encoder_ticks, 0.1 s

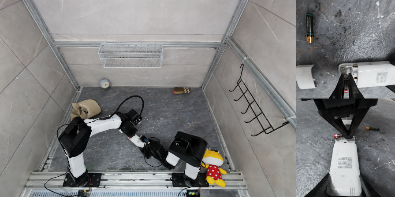R joints 57 102 12 60 6 3, 202 -28 15, 56 66 -50, 77 -64 2, 53. L joints -42 108 70 -42 1 -3, 273 47 33, 11 -13 -99, -64 -76 3, 9. Camera -127 -60 893, 64 -1 -77, 0 -100 1
2692,3209,2179,2732,2116,2082,53,1566,3278,2848,1568,2061,2018,9

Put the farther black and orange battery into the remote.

2690,3214,2178,2714,2112,2085,41,1571,3264,2846,1584,2052,2018,3
